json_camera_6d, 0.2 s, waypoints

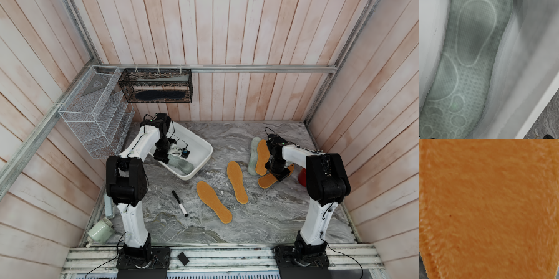R 337 182 981, 18 57 81, 54 63 -56, 60. L -196 81 930, 6 53 85, -28 82 -49, 66. Camera 892, 0 -64 -77
{"right": {"position": [0.337, 0.182, 0.981], "rotation": [0.825, -0.532, 0.190, 0.536, 0.630, -0.562], "gripper": 0.060}, "left": {"position": [-0.196, 0.081, 0.930], "rotation": [0.957, 0.207, -0.202, -0.281, 0.823, -0.493], "gripper": 0.066}}

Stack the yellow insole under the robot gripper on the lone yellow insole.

{"right": {"position": [0.331, 0.153, 0.941], "rotation": [0.771, -0.590, 0.239, 0.615, 0.595, -0.517], "gripper": 0.019}, "left": {"position": [-0.198, 0.074, 0.918], "rotation": [0.986, 0.010, -0.165, -0.076, 0.912, -0.402], "gripper": 0.062}}
